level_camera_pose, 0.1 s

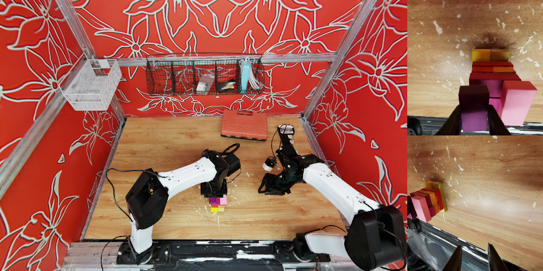R 231 755 311, -47 88 -2, 89 47 0, 32. L 20 779 305, -4 100 -4, 100 4 1, 29. Camera 869, -2 78 63, 100 2 0
R558689328453588498589547500032 L505695326496600496600504501029

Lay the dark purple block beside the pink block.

R558689328453588498588547500032 L506694326499600499600501500014
